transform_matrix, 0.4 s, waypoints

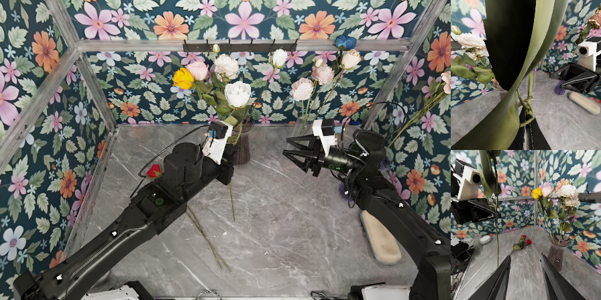R 342 -111 333, 36 93 -2, 93 -36 -6, 46. L 311 43 368, 77 -62 -18, -62 -78 3, 5. Camera -119 61 886, 63 0 -77, 0 -100 0
right matrix: 0.067 0.929 0.365 0.342 -0.008 -0.365 0.931 -0.111 0.998 -0.065 -0.017 0.333; gripper: 0.046
left matrix: 0.158 -0.623 0.766 0.311 -0.092 -0.782 -0.617 0.043 0.983 0.027 -0.181 0.368; gripper: 0.005

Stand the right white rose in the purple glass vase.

right matrix: 0.027 0.989 0.143 0.304 0.043 -0.144 0.989 -0.065 0.999 -0.021 -0.047 0.356
left matrix: 0.000 -0.713 0.701 0.302 0.012 -0.701 -0.713 0.019 1.000 0.009 0.009 0.420; gripper: 0.000
